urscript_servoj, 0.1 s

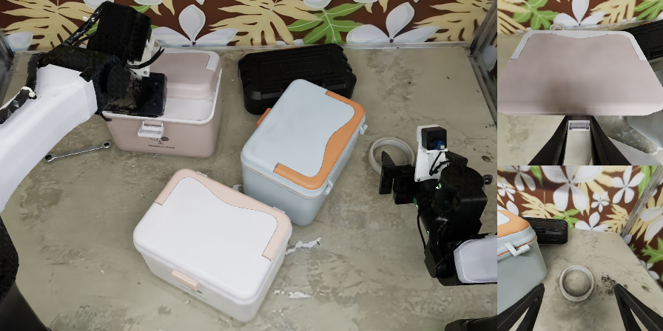R joints 0 84 11 57 2 -5, 354 -295 104, 96 0 -29, 3 -99 10, 96. L joints -19 99 85 -42 -6 -11, 426 174 187, 54 -7 -84, -14 -99 0, 31. Camera -98 16 789, 54 -2 -84, -3 -100 0
servoj([0.0011, 1.4662, 0.1943, 0.9948, 0.0361, -0.0901]) # right
rq_move(0) # right
servoj([-0.3384, 1.7233, 1.4852, -0.7405, -0.1084, -0.1871]) # left
rq_move(174) # left

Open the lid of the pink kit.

servoj([-0.3380, 1.6902, 1.5131, -0.6066, -0.1463, -0.1687]) # left
rq_move(185) # left
